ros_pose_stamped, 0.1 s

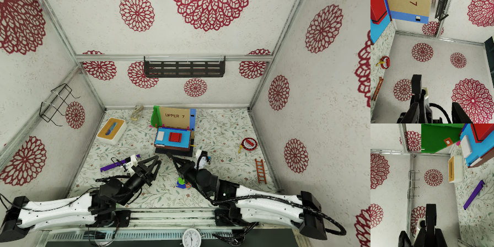R 173 -24 268, 72 69 -12, -5 -12 -99, 8. L 163 54 286, 76 -65 8, 4 17 99, 35. Camera -130 -64 879, 64 0 -77, -1 -100 0
right_pose: {position: {x: 0.1731, y: -0.0239, z: 0.2680}, orientation: {x: -0.694, y: 0.276, z: -0.275, w: 0.605}}
right_gripper: {position: 0.0076}
left_pose: {position: {x: 0.1633, y: 0.0540, z: 0.2855}, orientation: {x: 0.593, y: 0.329, z: 0.256, w: 0.689}}
left_gripper: {position: 0.0346}

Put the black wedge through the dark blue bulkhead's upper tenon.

right_gripper: {position: 0.0000}
left_pose: {position: {x: 0.1633, y: 0.0539, z: 0.2680}, orientation: {x: 0.612, y: 0.330, z: 0.263, w: 0.669}}
left_gripper: {position: 0.0342}
